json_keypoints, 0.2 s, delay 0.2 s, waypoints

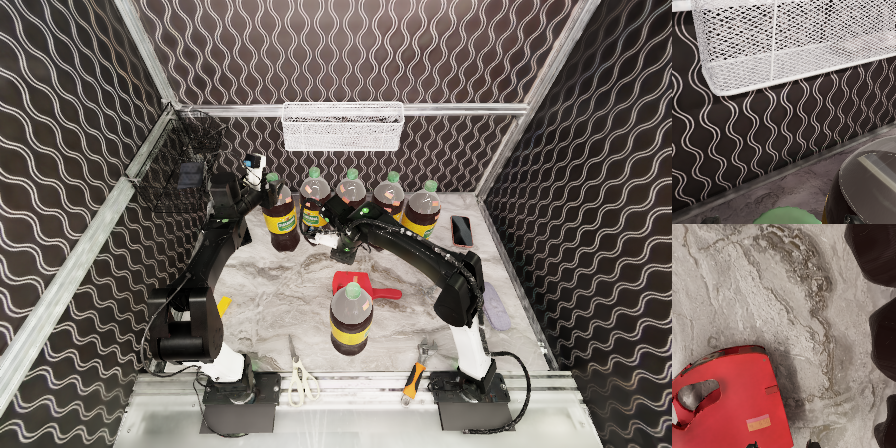R 331 39 173, 26 18 -95, 93 -31 19, 23. L 490 236 326, 87 -46 -16, -46 -89 1, 56. Camera -124 57 884, 62 -1 -78, -1 -100 0
{"right": {"points": [299.9, 17.1, 286.9, 310.9, 45.3, 168.9, 350.5, 32.0, 177.0]}, "left": {"points": [385.2, 291.0, 345.4, 472.5, 202.4, 326.2, 507.6, 269.6, 325.4]}}

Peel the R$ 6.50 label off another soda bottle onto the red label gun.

{"right": {"points": [284.4, -6.6, 249.3, 265.9, -6.2, 129.3, 302.5, -9.8, 129.3]}, "left": {"points": [383.7, 290.1, 350.1, 471.6, 201.7, 332.6, 506.7, 269.5, 332.9]}}
